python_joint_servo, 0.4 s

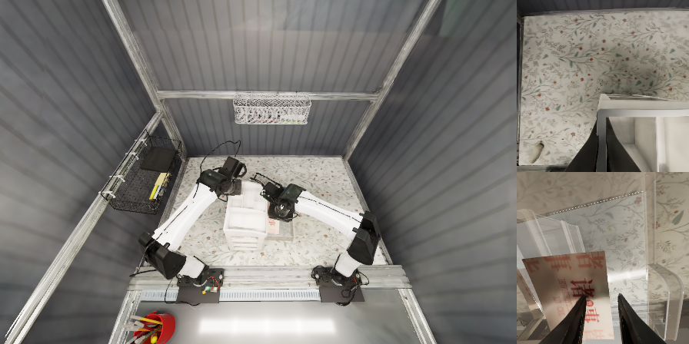R joints 51 98 87 -70 6 64, 224 -43 153, 16 6 -99, -21 -97 -9, 38. L joints -31 85 91 -68 -14 -25, 318 168 248, 49 0 -87, -4 -100 -2, 9. Camera -106 47 894, 63 0 -78, 0 -100 0
right.servo_j([0.892, 1.712, 1.517, -1.223, 0.097, 1.118])
right.gripper.move(0.038)
left.servo_j([-0.535, 1.487, 1.580, -1.195, -0.252, -0.431])
left.gripper.move(0.009)

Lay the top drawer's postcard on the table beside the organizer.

right.servo_j([0.804, 1.708, 1.556, -1.191, -0.001, 0.950])
right.gripper.move(0.046)
left.servo_j([-0.533, 1.485, 1.578, -1.195, -0.246, -0.432])
left.gripper.move(0.000)
